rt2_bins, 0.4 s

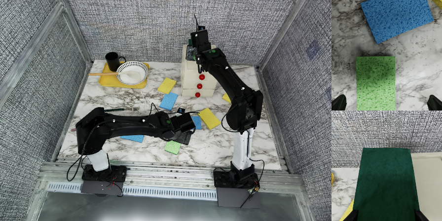R 547 -103 283, 83 4 -55, 1 -100 -6, 56. L 179 -30 93, 34 -22 -91, -32 -94 11, 92. Camera -200 6 900, 54 3 -84, 5 -100 0

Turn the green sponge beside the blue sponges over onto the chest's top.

0 139 128 115 124 130 129 212 125 127 126 135 124 126 1
